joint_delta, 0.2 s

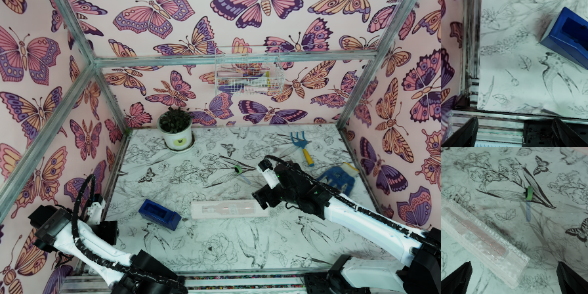R joints 39 72 51 -25 2 2, 281 -84 164, 56 41 -72, 59 -81 0, 89. L joints 62 62 58 -76 15 55, 129 446 166, 33 3 -94, 8 -100 0, 79. Camera -121 65 889, 64 0 -77, -2 -100 -2

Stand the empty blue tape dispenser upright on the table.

R475463487483481482501 L500500500500500500501
